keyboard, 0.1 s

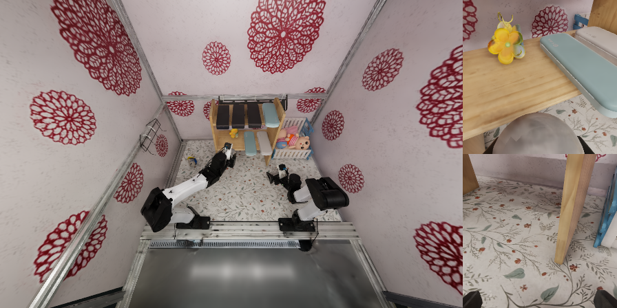R 277 792 477, -41 27 87, 90 1 43, 91. L -16 625 509, 38 27 88, 92 2 -40, 49. Camera 878, -2 78 63, 100 2 0

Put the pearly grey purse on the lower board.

L> a1 r5 w13 q3 x6
